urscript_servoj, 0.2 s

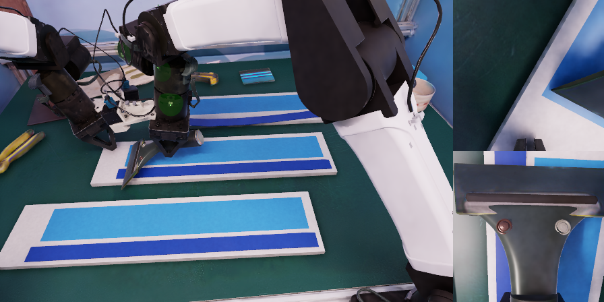R joints 47 130 113 -62 -7 -43, 319 64 63, 2 21 -98, 100 0 2, 28. L joints -7 119 82 -51 17 52, 378 206 25, 0 -29 -96, -86 -48 15, 7. Camera -98 -37 462, 70 -2 -71, -6 -100 -3
servoj([0.8147, 2.2710, 1.9799, -1.0819, -0.1228, -0.7529]) # right
rq_move(176) # right
servoj([-0.1283, 2.0728, 1.4380, -0.8979, 0.2988, 0.9012]) # left
rq_move(235) # left

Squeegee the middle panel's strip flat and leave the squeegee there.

servoj([0.8638, 2.4079, 2.1689, -1.1722, -0.0574, -0.6839]) # right
rq_move(194) # right
servoj([-0.1262, 2.0898, 1.4301, -0.9089, 0.2618, 0.9043]) # left
rq_move(237) # left
